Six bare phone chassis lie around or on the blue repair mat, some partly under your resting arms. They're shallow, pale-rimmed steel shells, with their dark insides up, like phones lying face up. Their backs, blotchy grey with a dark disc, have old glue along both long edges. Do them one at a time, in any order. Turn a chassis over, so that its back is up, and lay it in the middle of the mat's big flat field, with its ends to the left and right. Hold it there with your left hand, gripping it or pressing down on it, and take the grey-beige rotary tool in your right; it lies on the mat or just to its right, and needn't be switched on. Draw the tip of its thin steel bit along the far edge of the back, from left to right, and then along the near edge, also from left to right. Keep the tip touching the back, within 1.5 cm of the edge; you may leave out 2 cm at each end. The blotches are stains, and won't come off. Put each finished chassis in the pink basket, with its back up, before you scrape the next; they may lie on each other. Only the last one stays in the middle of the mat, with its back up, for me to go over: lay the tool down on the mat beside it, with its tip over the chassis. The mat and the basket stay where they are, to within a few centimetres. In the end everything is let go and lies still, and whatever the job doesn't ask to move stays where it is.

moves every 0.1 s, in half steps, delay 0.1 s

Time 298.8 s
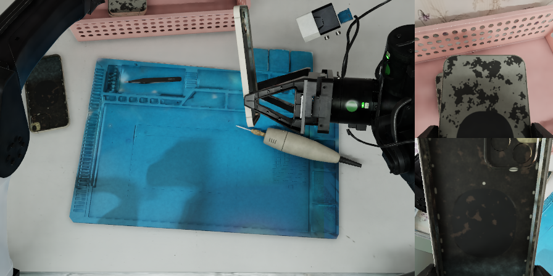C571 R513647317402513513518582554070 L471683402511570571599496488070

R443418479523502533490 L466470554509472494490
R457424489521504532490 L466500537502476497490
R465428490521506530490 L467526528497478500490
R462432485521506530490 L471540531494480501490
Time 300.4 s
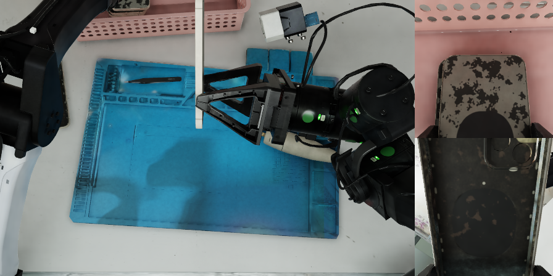C571 R500634313401490513500578563070 L466707407496579561600501506070

R497506500 L485502504500498500490
R497504500 L487498505
R497504500 L487498505
R497504500 L487498505
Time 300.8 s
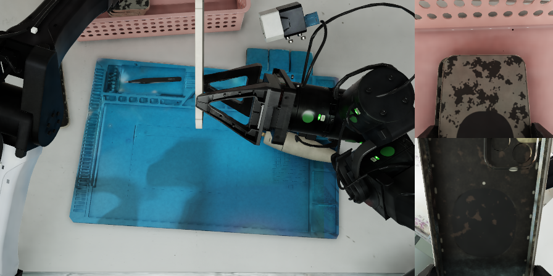C571 R500634313401490512500577563070 L466707407496580560600501506070

R499504502 L487496505
R499504502 L487496505
R499504502 L487498505
R499504502 L488498504
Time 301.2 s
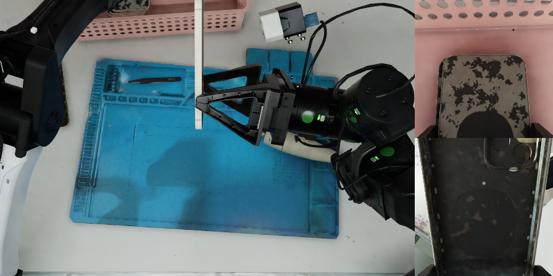C571 R500634313401490512500577564070 L465707408495580560600501507070

R499504502 L493498503
R499504502 L499498502
L503498500
L506498499
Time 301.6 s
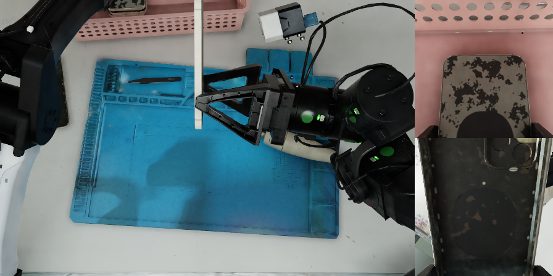C571 R500634313401490512500577563070 L464707408495579560600501508070

L506498499
L504498498
L506498499
L504498498
L504498498
L503498500
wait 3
L501498498500500500514
L500498500500500500513
